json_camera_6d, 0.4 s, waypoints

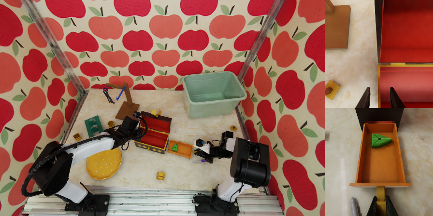R 192 253 879, -74 22 64, 28 -75 59, 14. L -142 132 895, 19 0 98, 96 22 -19, 28. Camera 885, -1 -61 -79
{"right": {"position": [0.192, 0.253, 0.879], "rotation": [-0.612, -0.619, -0.493, 0.284, -0.754, 0.593], "gripper": 0.014}, "left": {"position": [-0.142, 0.132, 0.895], "rotation": [0.215, -0.976, -0.045, 0.957, 0.219, -0.190], "gripper": 0.028}}

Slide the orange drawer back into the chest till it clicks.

{"right": {"position": [0.186, 0.257, 0.881], "rotation": [-0.614, -0.621, -0.487, 0.314, -0.758, 0.571], "gripper": 0.000}, "left": {"position": [-0.140, 0.141, 0.912], "rotation": [0.202, -0.975, -0.087, 0.957, 0.216, -0.195], "gripper": 0.028}}
